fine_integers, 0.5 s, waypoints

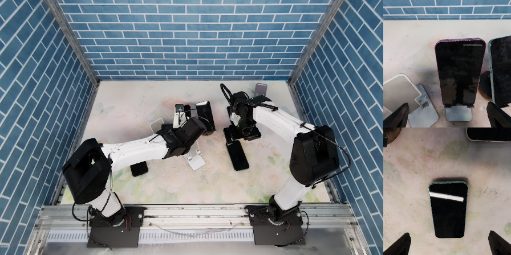R 291 -189 94, 3 0 -100, 20 -98 0, 92. L 334 67 152, 83 9 -54, 9 -100 -4, 93. Camera -132 21 854, 54 -1 -84, -1 -100 0
29104,-18940,9440,-31229,-3206,-399,9204,33386,6673,15155,-26941,-853,-14596,9272

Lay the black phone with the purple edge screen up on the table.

29092,-18926,9434,-31230,-3207,-395,9340,34181,5749,16530,-26585,-1049,-15472,9335
